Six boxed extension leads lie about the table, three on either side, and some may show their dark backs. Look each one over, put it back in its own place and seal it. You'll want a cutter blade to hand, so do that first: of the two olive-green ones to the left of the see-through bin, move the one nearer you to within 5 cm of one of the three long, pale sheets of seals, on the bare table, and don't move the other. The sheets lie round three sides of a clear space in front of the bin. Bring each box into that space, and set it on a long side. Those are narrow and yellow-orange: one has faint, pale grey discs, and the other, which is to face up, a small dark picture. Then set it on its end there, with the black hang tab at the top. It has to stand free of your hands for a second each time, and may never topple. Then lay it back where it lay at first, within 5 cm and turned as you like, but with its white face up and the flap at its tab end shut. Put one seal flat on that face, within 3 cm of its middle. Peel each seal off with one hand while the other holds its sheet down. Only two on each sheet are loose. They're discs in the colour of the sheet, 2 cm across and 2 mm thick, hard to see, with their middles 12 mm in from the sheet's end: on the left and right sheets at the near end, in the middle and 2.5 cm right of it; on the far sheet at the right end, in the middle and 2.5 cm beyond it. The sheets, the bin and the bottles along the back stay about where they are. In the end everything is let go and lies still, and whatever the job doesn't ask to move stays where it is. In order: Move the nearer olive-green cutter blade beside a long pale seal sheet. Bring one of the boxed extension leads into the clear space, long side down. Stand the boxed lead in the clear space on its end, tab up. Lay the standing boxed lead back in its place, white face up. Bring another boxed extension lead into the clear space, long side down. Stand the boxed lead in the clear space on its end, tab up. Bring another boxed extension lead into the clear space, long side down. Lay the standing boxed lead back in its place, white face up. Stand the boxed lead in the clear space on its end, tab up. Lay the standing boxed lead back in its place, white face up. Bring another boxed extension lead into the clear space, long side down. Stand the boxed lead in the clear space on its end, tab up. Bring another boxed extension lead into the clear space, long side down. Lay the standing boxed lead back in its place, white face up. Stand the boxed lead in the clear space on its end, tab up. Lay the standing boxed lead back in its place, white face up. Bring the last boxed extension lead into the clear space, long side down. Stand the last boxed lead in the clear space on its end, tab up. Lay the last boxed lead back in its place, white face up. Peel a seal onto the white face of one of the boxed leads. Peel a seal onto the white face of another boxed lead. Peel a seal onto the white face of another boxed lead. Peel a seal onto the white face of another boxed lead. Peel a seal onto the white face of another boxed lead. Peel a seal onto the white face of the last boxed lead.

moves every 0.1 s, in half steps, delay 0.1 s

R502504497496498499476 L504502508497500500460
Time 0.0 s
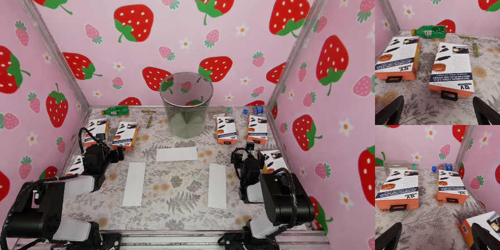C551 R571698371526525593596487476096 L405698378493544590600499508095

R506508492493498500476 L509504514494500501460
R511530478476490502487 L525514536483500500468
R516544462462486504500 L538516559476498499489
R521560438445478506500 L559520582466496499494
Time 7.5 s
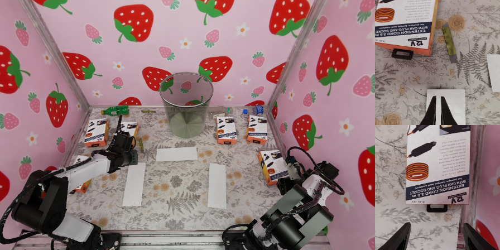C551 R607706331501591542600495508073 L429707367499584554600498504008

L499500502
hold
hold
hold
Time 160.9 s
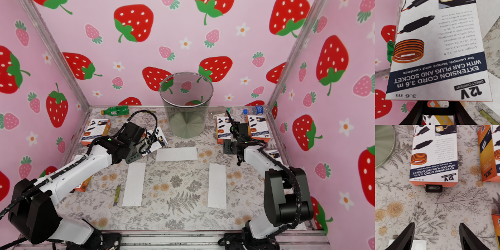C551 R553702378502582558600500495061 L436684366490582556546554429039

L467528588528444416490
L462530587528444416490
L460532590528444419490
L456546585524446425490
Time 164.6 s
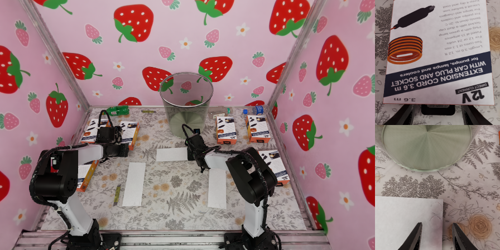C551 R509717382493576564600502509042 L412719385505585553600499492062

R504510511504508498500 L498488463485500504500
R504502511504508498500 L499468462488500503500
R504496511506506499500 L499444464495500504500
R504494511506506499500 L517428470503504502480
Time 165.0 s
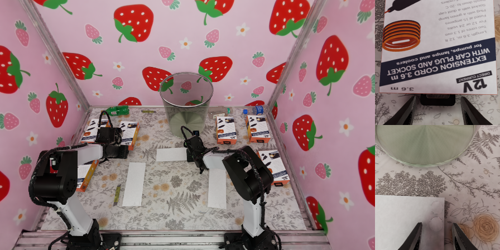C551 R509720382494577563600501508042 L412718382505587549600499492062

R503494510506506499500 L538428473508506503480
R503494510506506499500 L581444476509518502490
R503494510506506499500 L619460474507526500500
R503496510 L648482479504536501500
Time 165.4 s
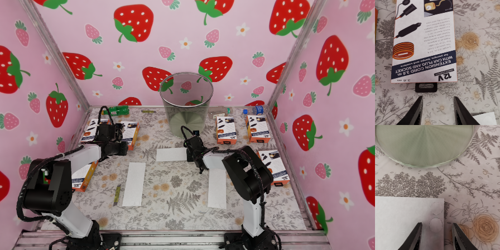C551 R509720382495577564600501507042 L420708381509583555599499486043

R502496507 L658492489506538502500
L660498503509538502500
L661502516510536500500
L636514515507530500500
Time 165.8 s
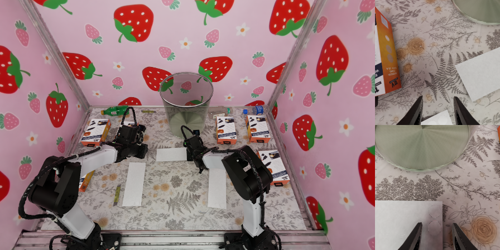C551 R509719383496575566600501505042 L446708379523582553593498463043

L616522509503526502500
L574532498498516506500
L544538488493512510500
L516542482490506510500
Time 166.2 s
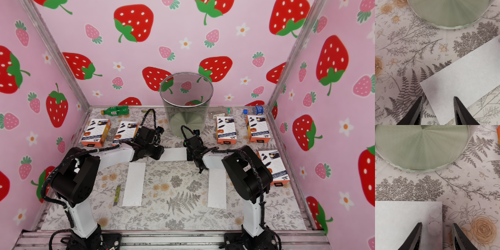C551 R509719383496575566600501505042 L463713380530582549587498451043

L500542483489504512500
L498540483489502512500
L498540483489502512500
L498536483490502510500
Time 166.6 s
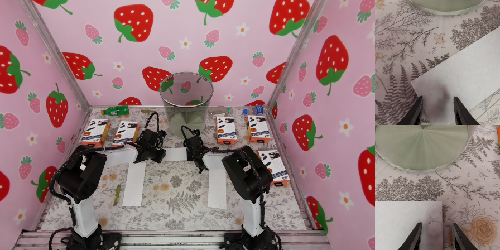C551 R509719383496575566600501505042 L464719378528585545586498450043

L496532485490502510500
L496522485491502508500
L494522481490502510500
L493520480490502510500
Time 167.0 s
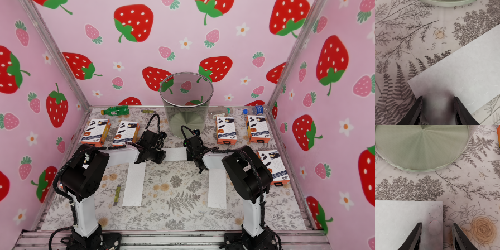C551 R509719383496575566600501505042 L464721378528586544586498450043

L491520478490502510500
L491520478490502510500
L491520478490502510500
L491520478492502511500
L491520478492502511500
L493520480490502510500
L493520480491502508500
L493518480491502508500
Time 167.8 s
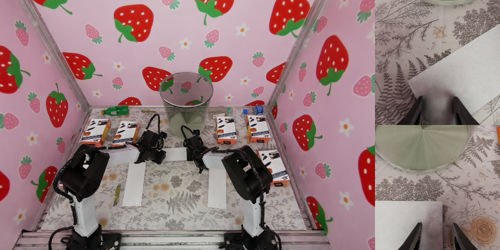C551 R509719383496575566600501505042 L464721378526586544586499450043

L493518482492502507500
L493518482492502504500
L493518482492502504500
L494516485492500504500
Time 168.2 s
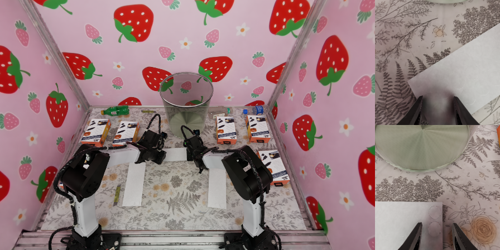C551 R509719383496575566600501505042 L464721378525586543586500449043

L494516485492500504500
L494516485495500504500
L494514488495500504500
L494514488
L494514488
L496514489
L496514489
L496514489
L496514489
L496514489
L496514489
L496514489
R501506498498500499500 L496514489
R501510498 L496514489
R504522495495500496500 L496514489
R505534494492500494500 L496514489
R506544489490500493500 L496514489
R507548488488500493500 L496514489
R508540489490500493500 L496514489
R509542484489500494500 L496514489
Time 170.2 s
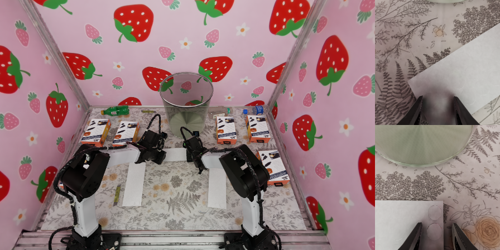C551 R509722383497577564600500505042 L464721378525587543586500449043

R512542481488500493471 L496514489
R514544478488500493471 L496514489
R518546476487500490483 L496514489
R516546475486500492495 L494514488
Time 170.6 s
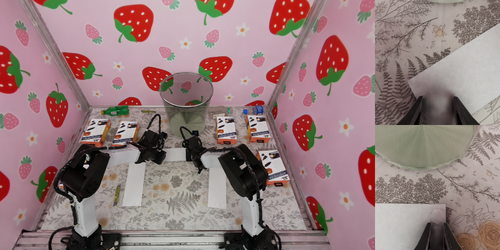C551 R508722384497576565600500505018 L464721378525587543586500449043

R516544475486500492495 L494514488
R518542476486500492495 L496514489
R516530479490500493505 L496514489
R514518481492500494500 L494514488
R512506484495500496500 L496514489
R510494487498500499500 L496514489
R507478490502498501500 L496514489
R503460492505496504500 L496514489
R517444498505492504500 L496514489
R530438500506490502500 L496514489
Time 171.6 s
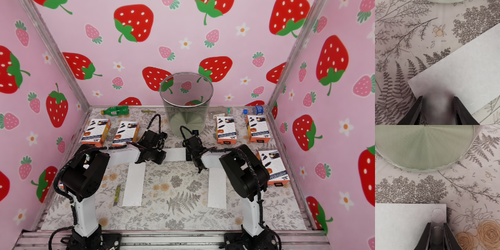C551 R508720384495575566600502506018 L464721378525587543586500449043

R570442510501490498500 L496514489
R607450518496494495500 L496514489
R632452544495496494500 L496514489
R633450560495494494500 L494514488
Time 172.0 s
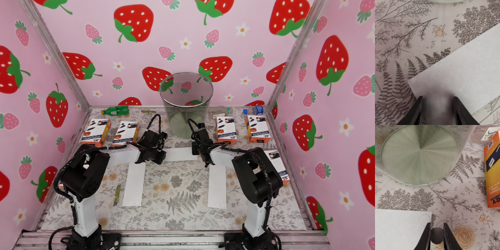C551 R517710388492573568600503508018 L464721378525587543586500449043

R622452584498492496500 L494514488
R613456600501492496500 L496514489
R603482600499492494500 L494514488
R598512589492494494500 L496514489
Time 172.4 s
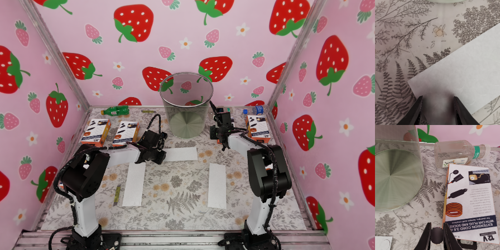C551 R539699405495571570600502505018 L464721378525587543586500449043

R576528562491496496500 L496514489
R556528545492498497500 L494514488
R530534517491498498500 L494514488
R514540505490496500500 L496514489
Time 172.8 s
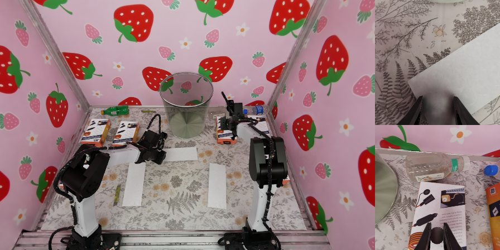C551 R553701417498572569600500503018 L464721378525587543586500449043

R505540496490496500500 L496514489
R505536496490498500500 L496514489
R504524498493498500500 L494514488
R506514499 L496514489
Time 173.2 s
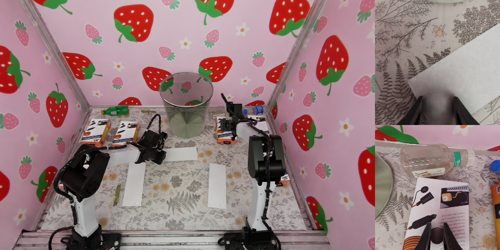C551 R553706417497575566600500505018 L464721378525587543586500449043

R506510499 L496514489
R506510499 L496514489
R507510498 L496514489
R504508498 L496514489
R501506498 L496514489
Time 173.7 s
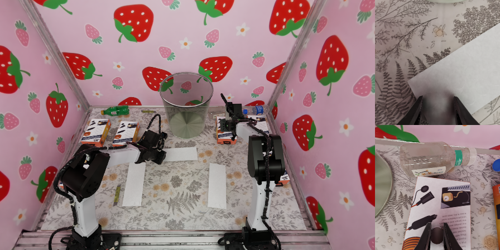C551 R553706417497576565600499506018 L464721378525587543586500449043

R503504500 L494514488
L496514489
L496514489
L496514489
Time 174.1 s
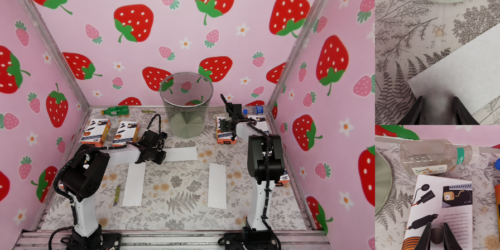C551 R553707417496576565600500506018 L464721378525587543586500449043

L496514489
L496514489
L496514489
L496514489
R500504500 L496514489
R498510499 L496514489
R500520497497500500500 L496514489
R501530496494502501500 L494514488
R499530494494502501524 L494514488
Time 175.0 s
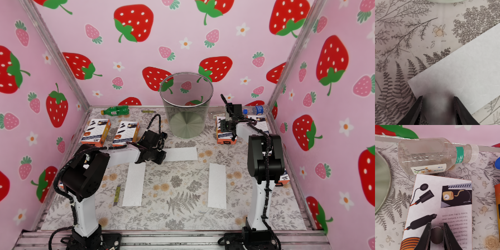C551 R553708417496577564600500506018 L464721378525587543586500449043

R499524494496502499524 L496514489
R500504497500500500516 L496514489
R501498498 L496514489
R499470504510502500500 L494514488
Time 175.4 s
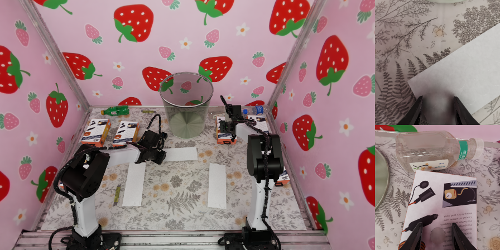C551 R553710417496577563600500506041 L464721378525587543586500449043

R499444512517504500500 L496514489
R480428503526502502500 L496514489
R460412493534502505500 L494514488
R425416456537498508500 L496514489
R390426433537494510500 L496514489
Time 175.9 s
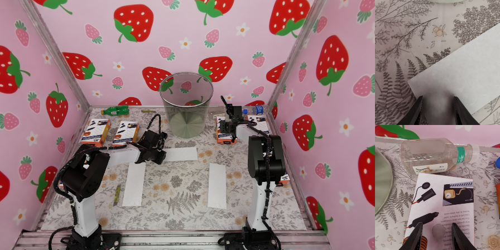C551 R551707415495574567600501506041 L464721378525587543586500449043

R367456410533490510500 L496514489
R366478405528490509500 L496514489
R373510412519490504500 L494514488
R375530424513488502500 L496514489
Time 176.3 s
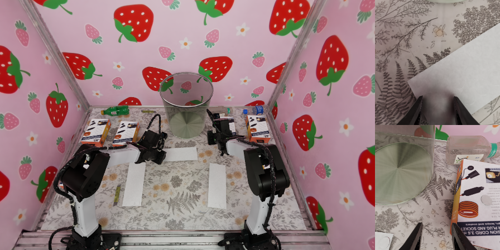C551 R530707398487568572599502516041 L464721378525587543586500449043

R391532448509490502500 L494514488
R405532464504492501500 L494514488
R444538481501498498500 L496514489
R472542487497502498500 L496514489
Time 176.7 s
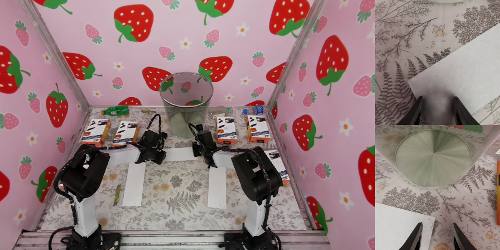C551 R511714389479568570596501527041 L464721378525587543586500449043

R492526497 L494514488
R499514502503506500500 L496514489
R496502502504504501500 L496514489
R496498502504504501500 L494514488
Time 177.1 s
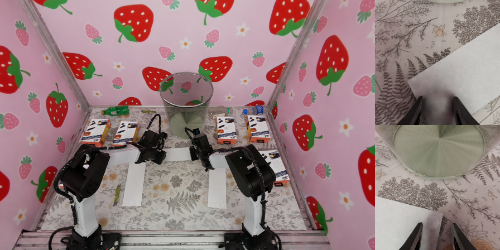C551 R510719387481571568596500527041 L464721378525587543586500449043

R496494502506504502500 L496514489
R496494502506504502500 L496514489
R496494502506504502500 L494514488
R497496500504504501500 L496514489
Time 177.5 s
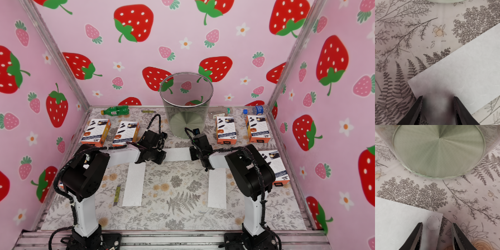C551 R510719387481571568596500527041 L464721378525587543586500449043

R496498499 L494514488
L496514489
R500502497 L496514489
R502504497 L494514488
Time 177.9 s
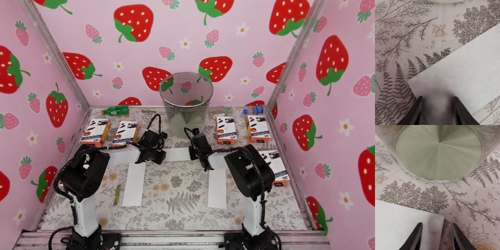C551 R509718388481569570597500526041 L464721378525587543586500449043

R504504495 L494514488
R504504495 L496514489
R502504497 L496514489
L496514489
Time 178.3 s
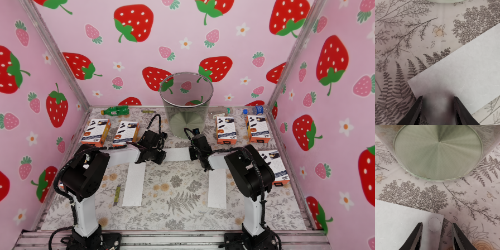C551 R509719388482569570597500525041 L464721378525587543586500449043

L494514488
R500502503 L496514489
R499502504 L496514489
R498502509 L494514488
R497500510 L496514489
R496496512 L496514489
R498492513 L494514488
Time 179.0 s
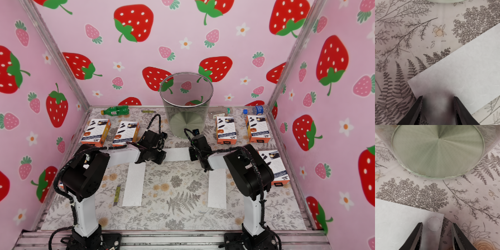C551 R509720387482570569597500525041 L464721378525587543586500449043

R498488513 L494514488
R496490512 L496514489
R496490512 L494514488
R498492509 L496514489
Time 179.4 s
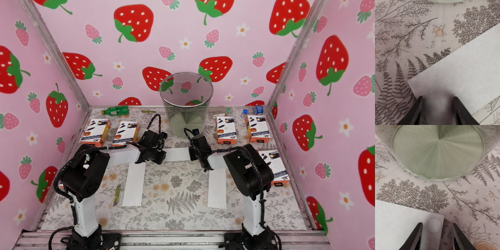C551 R509720388482570569597500525041 L464721378525587543586500449043

R500498503 L494514488
L496514489
L496514489
L494514488
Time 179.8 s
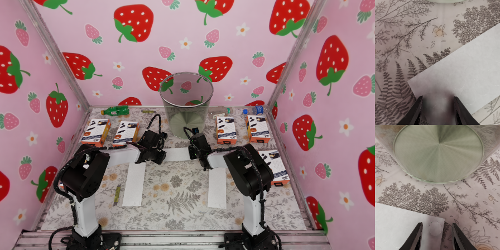C551 R509719389482569570597500525041 L464721378525587543586500449043

L496514489
L494514488
L496514489
R500506500 L496514489
R500510500498500499500 L496514489
R502522497496500499500 L496514489
R504528495494500498500 L494514488
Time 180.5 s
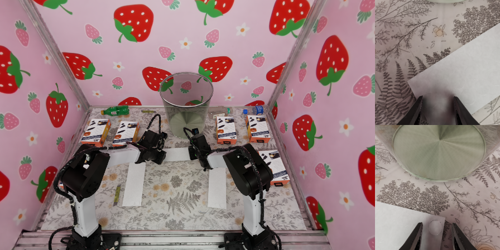C551 R509720388482570569597500526041 L464721378525587543586500449043

R503534492492500497500 L494514488
R503536492492500497500 L496514489
R506538489491500496500 L496514489
R508544483489500494500 L494514488
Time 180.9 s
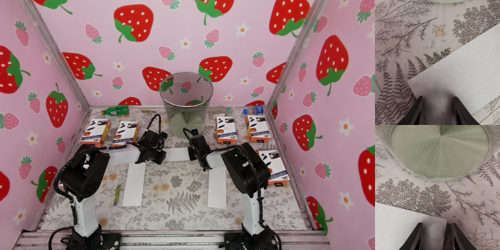C551 R508722389482571568597500526041 L464721378525587543586500449043

R511544478488500493472 L496514489
R512546477488500493472 L494514488
R516548475486500492484 L494514488
R514550471483500492500 L494514488
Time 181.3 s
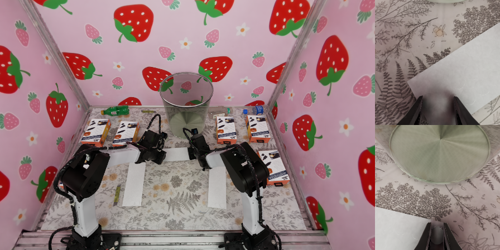C551 R508722390481570569597500526018 L464721378525587543586500449043

R513544470486498492500 L494514488
R512540471486500492500 L496514489
R511526476489500494506 L494514488
R511512478491500496500 L494514488
R510498483494500498500 L496514489
R508486486498500499500 L496514489
R505466486502496501500 L494514488
R503446490506492502500 L496514489
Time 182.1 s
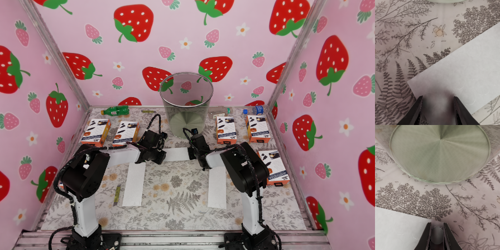C551 R508722390481570569597500526018 L464721378525587543586500449043

R528434486506486502500 L496514489
R552430484506484499500 L494514488
R598436496501486498500 L494514488
R624442508496488499500 L494514488
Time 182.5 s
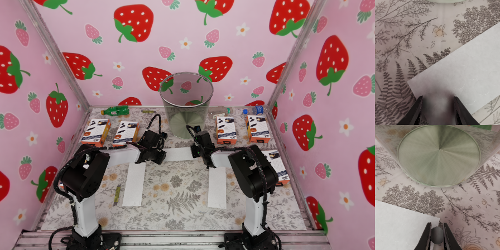C551 R512714390477568570595501530018 L464721378525587543586500449043

R639446532496490499500 L498504496498500499500
R640446550497490498500 L503494502502500497500
R637446560501488498500 L511472518510500493500
R637458558502486497500 L520450533520500487500
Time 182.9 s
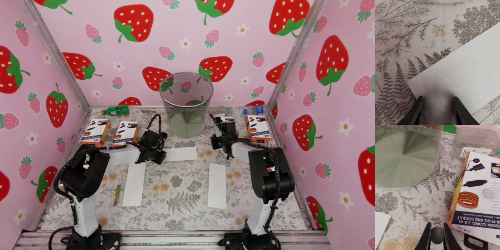C551 R538706398480569569596500528018 L464721378525587543586500449043

R642494541494488498500 L524432538524500485500
R643520530487488498500 L526414545529500482500
R640518530488488499500 L526406545530500483500
R641508536493490500500 L528398546532500481500
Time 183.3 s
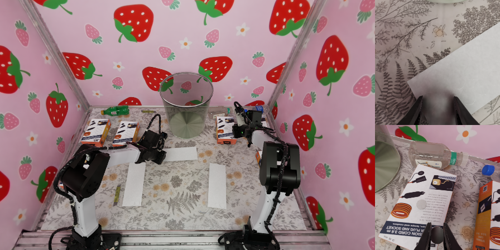C551 R566702409482569570596499526018 L464721378525587543586500449043

R634498538500492500500 L528398546532500481500
R630496537503494500500 L527400548532500481500
R600502527503494500500 L526400549533500480500
R574508521500496500500 L526400552533500480500
